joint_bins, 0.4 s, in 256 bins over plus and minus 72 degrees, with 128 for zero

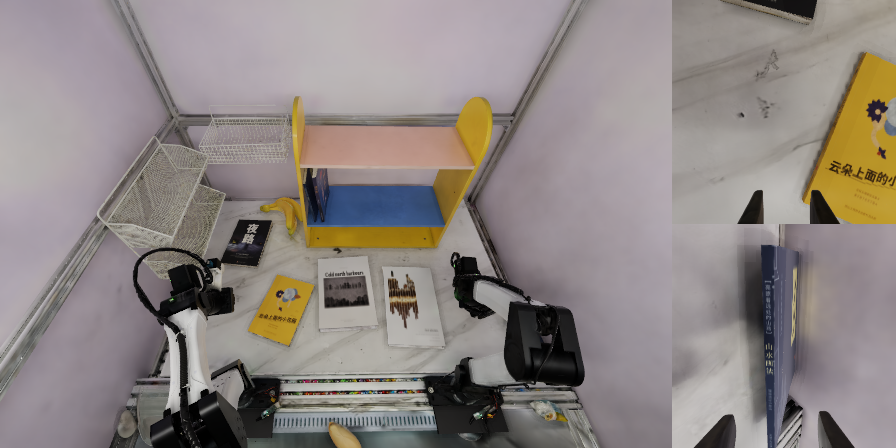R joints -7 83 36 -33 51 -15, 211 -456 65, 1 -79 -61, 5 -61 79, 43. L joints 28 56 44 -54 16 18, 220 362 131, 49 -6 -87, 8 -99 11, 22. Camera -117 50 893, 63 -1 -78, -1 -100 0

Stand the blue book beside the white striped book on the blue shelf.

128 128 128 128 128 127 118 129 129 128 128 128 129 59
